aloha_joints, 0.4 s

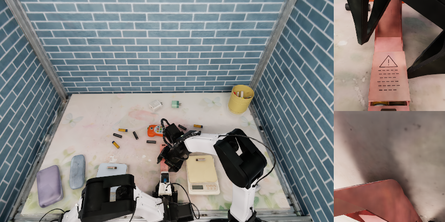R joints 36 107 61 -28 -20 66, 263 -37 25, -2 43 -90, -46 -80 -38, 59. L joints -84 125 60 -12 -66 -76, 190 -36 15, 92 1 -40, 0 -100 -1, 32. Camera -143 -31 866, 66 -2 -75, -3 -100 1
[-1.471, 2.173, 1.039, -0.217, -1.153, -1.325, 0.34, 0.629, 1.866, 1.058, -0.495, -0.357, 1.160, 0.64]

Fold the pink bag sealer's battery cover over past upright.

[-1.464, 2.171, 1.038, -0.209, -1.128, -1.304, 0.00, 0.644, 1.862, 1.080, -0.497, -0.367, 1.179, 0.64]
